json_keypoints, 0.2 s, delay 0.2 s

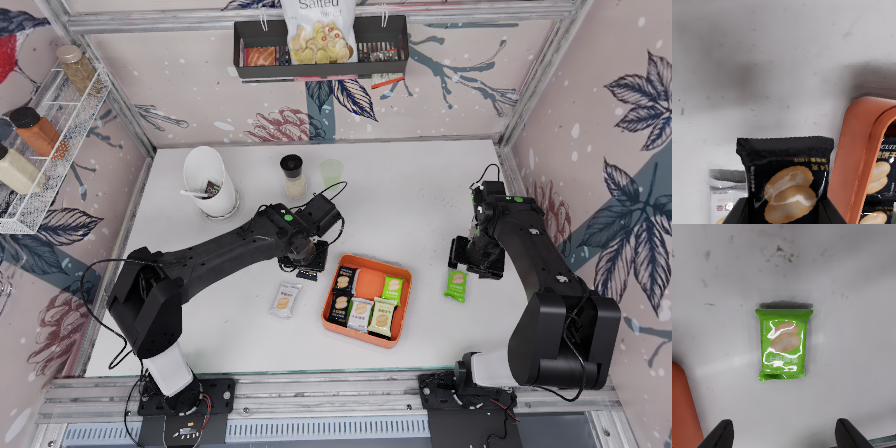R 238 -328 105, 0 0 -100, -31 -95 0, 60. L 276 39 97, 22 -6 -97, -19 -98 2, 39. Camera -91 -34 866, 52 1 -85, -2 -100 -2
{"right": {"points": [238.7, -327.8, 225.0, 250.9, -289.5, 105.0, 226.0, -365.8, 104.9]}, "left": {"points": [250.2, 45.8, 213.9, 270.4, 9.6, 97.5, 281.8, 67.6, 96.4]}}

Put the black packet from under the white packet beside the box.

{"right": {"points": [238.8, -328.0, 225.0, 251.1, -289.5, 105.0, 226.1, -366.1, 104.9]}, "left": {"points": [261.5, 86.9, 222.8, 282.3, 48.8, 107.3, 298.4, 103.4, 106.3]}}
